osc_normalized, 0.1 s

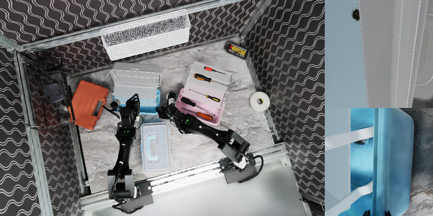R 408 55 73, 55 53 -65, -21 -67 -72, 13. L 492 157 147, 82 -36 -45, 41 -17 89, 20. Camera 212 85 1246, 17 -4 -98, -26 -97 0

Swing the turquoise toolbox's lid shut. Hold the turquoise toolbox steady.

[0.000, 0.000, 0.000, 0.000, 0.000, 0.000, 0.80, -0.013, 0.007, -0.010, 0.000, 0.000, 0.000, 0.67]
